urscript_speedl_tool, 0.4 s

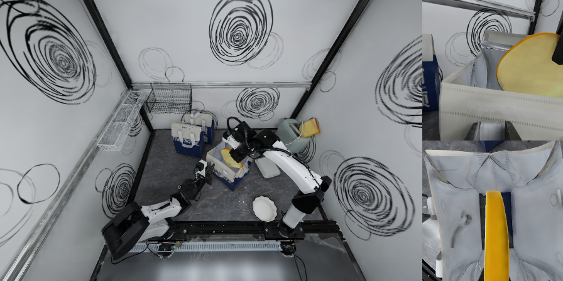R 117 608 400, -29 91 31, 73 0 68, 9. L 3 666 378, 54 -6 84, 83 -12 -54, 22. Camera 901, 0 77 64, 100 0 0

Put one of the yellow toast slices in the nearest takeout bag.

speedl(in_tool([-0.075, 0.020, 0.171, -0.17, -0.60, -0.04]), a=5) # right
rq_move(255) # right
speedl(in_tool([0.000, 0.000, 0.000, 0.00, 0.00, 0.00]), a=5) # left
rq_move(221) # left
